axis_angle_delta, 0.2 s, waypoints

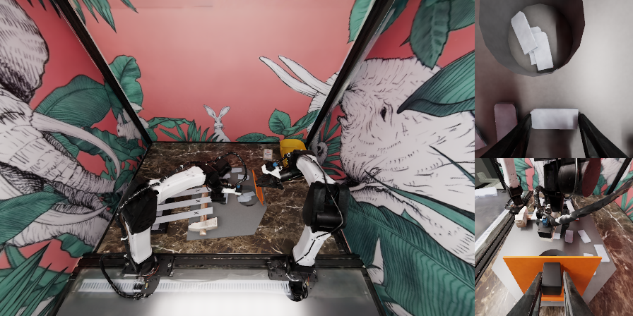R 317 -171 186, -10 89 -45, 99 12 0, 24. L 293 5 72, -2 -28 -96, -100 6 0, 63. Camera -43 -67 796, 64 1 -77, 3 -100 1

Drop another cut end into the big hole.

right position: 0.0 0.0 0.0; gripper: 1.0
left position: -0.2 -0.2 3.2; rotation: -0.80 0.35 0.49 0.6; gripper: 2.2
